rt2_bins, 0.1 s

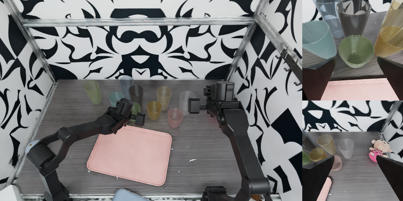R 357 -299 272, 77 2 -64, 2 -100 0, 86. L 416 45 100, 73 -20 -66, -26 -97 0, 85. Camera -123 -60 888, 62 0 -79, 0 -100 0

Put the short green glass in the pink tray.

0 129 138 112 128 129 135 0 134 127 123 128 128 128 1
